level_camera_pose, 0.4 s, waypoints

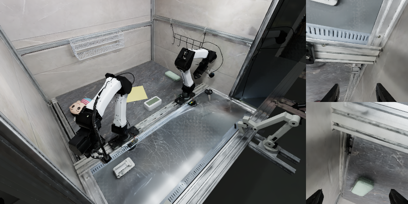R 401 674 1106, -4 92 39, -59 29 -75, 91. L -303 665 362, -26 97 2, -58 -14 -80, 51. Camera 807, 0 67 74, 100 0 0
R600668527496592539441529425091 L424666341474597502442486420051

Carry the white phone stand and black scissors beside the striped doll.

R609669515498594535410513458091 L440668336474596500493498400050
